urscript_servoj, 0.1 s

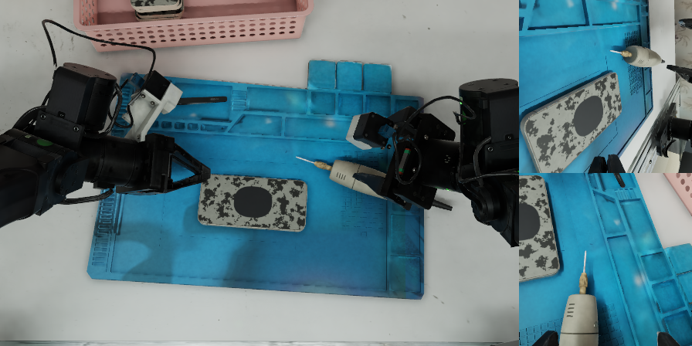R joints 10 78 34 -9 -33 -51, 285 -152 86, 39 63 -67, 92 -35 20, 60. L joints -21 92 42 -8 49 -26, 258 67 85, 5 -82 -57, -19 -56 80, 0. Camera -5 -6 859, 32 0 -95, 0 -100 0
servoj([0.1746, 1.3693, 0.5858, -0.1573, -0.5801, -0.8967]) # right
rq_move(81) # right
servoj([-0.3743, 1.6062, 0.7258, -0.1440, 0.8525, -0.4584]) # left
rq_move(255) # left

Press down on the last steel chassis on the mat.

servoj([0.1642, 1.3507, 0.5783, -0.1492, -0.6034, -0.8875]) # right
servoj([-0.3762, 1.6124, 0.7223, -0.1487, 0.8461, -0.4690]) # left
